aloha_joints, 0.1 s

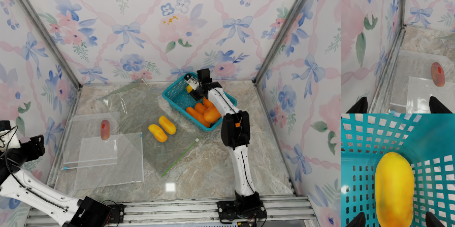R joints 12 144 129 -36 2 -36, 626 -173 73, 62 10 -78, 60 -70 39, 65. L joints 65 62 75 -59 41 33, 210 494 318, 82 20 -54, 25 -97 1, 74. Camera -85 -2 918, 55 -1 -84, -3 -100 -1
[1.140, 1.077, 1.313, -1.036, 0.712, 0.572, 0.80, 0.217, 2.511, 2.246, -0.623, 0.039, -0.631, 0.70]

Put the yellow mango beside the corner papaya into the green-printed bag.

[1.140, 1.077, 1.313, -1.036, 0.712, 0.572, 0.80, 0.216, 2.596, 2.362, -0.672, 0.014, -0.638, 0.71]
